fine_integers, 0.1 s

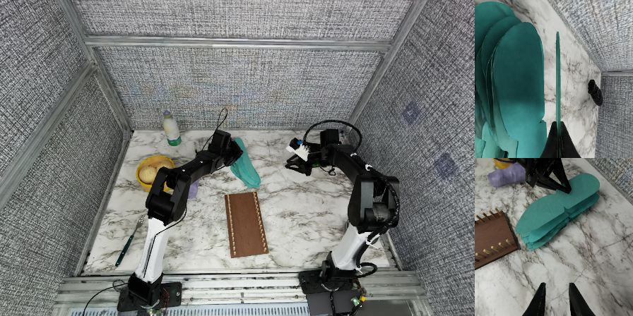R 414 -228 141, 35 70 -62, 89 -45 -1, 24. L 532 -41 87, 55 -62 -56, 12 -61 79, 2. Camera -123 50 896, 61 -7 -79, -8 -100 3
41370,-22823,14136,-21164,-12880,-10086,2435,53165,-4077,8711,21845,4515,5834,165

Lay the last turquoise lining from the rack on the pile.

41393,-22807,14115,-21153,-12910,-10097,2522,53732,-3917,7157,21905,4805,5978,0
